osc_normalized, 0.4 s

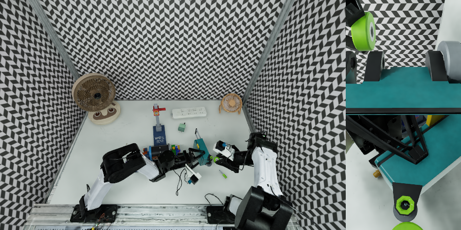R 200 -263 163, 26 65 -71, 93 -37 0, 29. L 236 -192 121, 27 -96 0, 0 0 -100, 81. Camera -114 -60 871, 64 1 -77, 1 -100 -1

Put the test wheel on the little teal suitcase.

[0.000, 0.002, 0.002, 0.000, 0.000, 0.000, 0.66, 0.000, 0.000, 0.000, 0.000, 0.000, 0.000, -0.47]
